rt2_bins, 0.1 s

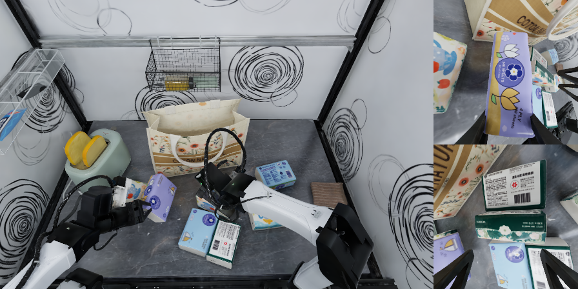R 258 -65 134, 42 14 -90, -47 -81 -35, 93. L 231 168 135, 57 -54 -62, -13 -80 58, 49. Camera -127 -51 879, 64 -1 -77, -1 -100 1

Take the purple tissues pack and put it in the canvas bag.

0 131 122 128 128 129 124 2 128 127 133 129 125 125 141
